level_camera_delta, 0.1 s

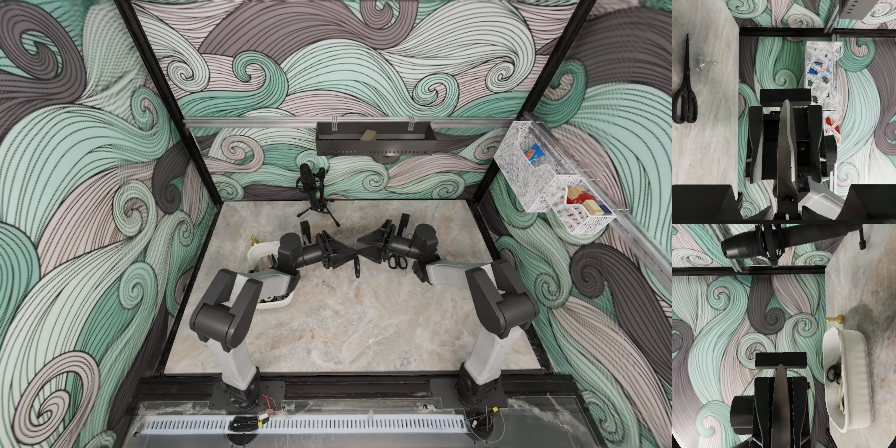R 73 681 484, -94 1 33, 1 100 -3, 56. L 49 681 455, 94 1 35, 1 -100 1, 23. Camera 878, 0 76 65, 100 0 0

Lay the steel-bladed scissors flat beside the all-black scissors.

R488500501500500500499 L500500500500500500477
